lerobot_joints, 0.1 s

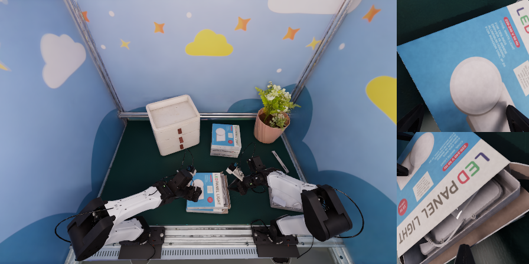R joints 18 80 36 -28 -44 -23, 202 -116 69, 0 73 -68, 73 -46 -50, 0. L joints -49 69 32 -16 2 -26, 194 79 74, 38 -45 -81, -45 -85 27, 92. Camera -127 59 897, 65 -1 -76, 0 -100 1
{"right_j1.pos": 17.6, "right_j2.pos": 80.1, "right_j3.pos": 35.8, "right_j4.pos": -27.7, "right_j5.pos": -44.3, "right_j6.pos": -22.8, "right_grip.pos": 0, "left_j1.pos": -48.5, "left_j2.pos": 68.7, "left_j3.pos": 31.8, "left_j4.pos": -16.5, "left_j5.pos": 1.5, "left_j6.pos": -26.4, "left_grip.pos": 99}

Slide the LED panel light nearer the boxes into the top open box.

{"right_j1.pos": 16.5, "right_j2.pos": 80.6, "right_j3.pos": 33.6, "right_j4.pos": -24.9, "right_j5.pos": -48.7, "right_j6.pos": -26.3, "right_grip.pos": 0, "left_j1.pos": -48.6, "left_j2.pos": 69.7, "left_j3.pos": 30.5, "left_j4.pos": -20.1, "left_j5.pos": 0.5, "left_j6.pos": -25.8, "left_grip.pos": 100}
